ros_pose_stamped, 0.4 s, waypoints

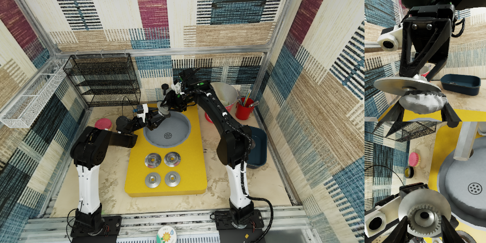R 439 -7 272, 24 73 -63, 15 -67 -72, 42. L 428 12 238, 21 -94 27, -95 -26 -16, 45. Camera -147 -75 853, 64 -1 -77, -4 -100 -2
right_pose: {position: {x: 0.4386, y: -0.0072, z: 0.2724}, orientation: {x: -0.904, y: -0.017, z: -0.142, w: 0.404}}
right_gripper: {position: 0.0423}
left_pose: {position: {x: 0.4278, y: 0.0119, z: 0.2380}, orientation: {x: 0.438, y: -0.417, z: 0.661, w: 0.444}}
left_gripper: {position: 0.0454}

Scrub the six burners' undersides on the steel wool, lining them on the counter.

right_pose: {position: {x: 0.3922, y: -0.0155, z: 0.2669}, orientation: {x: -0.908, y: -0.015, z: -0.122, w: 0.400}}
right_gripper: {position: 0.0278}
left_pose: {position: {x: 0.4254, y: 0.0113, z: 0.2356}, orientation: {x: 0.438, y: -0.422, z: 0.657, w: 0.447}}
left_gripper: {position: 0.0405}
